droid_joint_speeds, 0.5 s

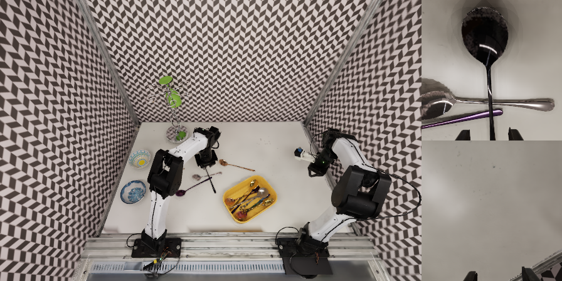R joints -20 98 79 -70 0 -70, 294 -409 116, 0 -1 -100, 77 -64 1, 34. L joints -30 122 101 -69 1 -48, 356 97 70, -1 -2 -100, 31 -95 2, 27. Camera -120 73 871, 63 0 -78, 0 -100 -1

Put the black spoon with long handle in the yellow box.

[0.00, 0.00, 0.00, 0.00, 0.00, 0.00, 0.63, 0.01, -0.01, -0.02, 0.02, 0.00, 0.00, 0.70]
